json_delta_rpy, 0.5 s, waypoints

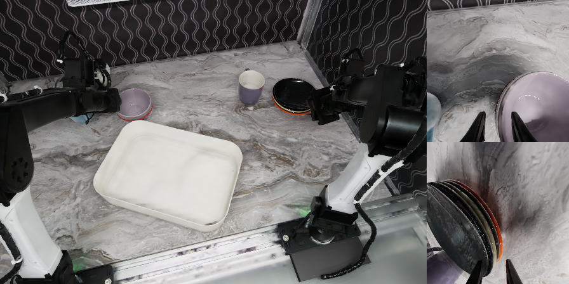R 355 -426 50, 55 9 -83, -83 -10 -55, 25. L 497 171 85, 61 -24 -75, -25 -96 11, 32. Camera -128 1 723, 54 -13 -84, -23 -97 0

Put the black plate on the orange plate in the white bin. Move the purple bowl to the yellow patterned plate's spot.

{"right": {"position": {"x": 4.3, "y": -2.4, "z": 2.3}, "rotation": {"roll": -0.2, "pitch": -0.2, "yaw": -1.0}}, "left": {"position": {"x": 0.6, "y": -0.5, "z": -2.9}, "rotation": {"roll": 0.4, "pitch": 0.1, "yaw": 0.3}, "grip": 0.35}}
